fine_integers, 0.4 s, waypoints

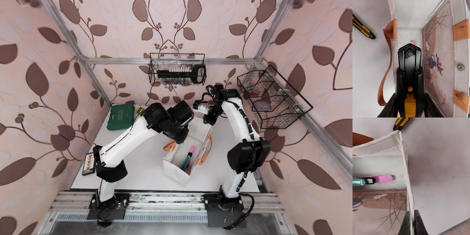R 377 -226 229, 16 23 -96, 86 -51 2, 4. L 243 -73 285, 24 -29 -93, -52 -84 13, 33. Camera -53 -56 798, 63 1 -78, 1 -100 0
37696,-22554,22903,-25991,-14870,-3896,379,24326,-7286,28531,27807,-7590,4644,3307

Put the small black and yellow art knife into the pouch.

37046,-23120,22235,-25837,-15179,-3282,0,18114,-10426,17577,29290,-7047,1236,0
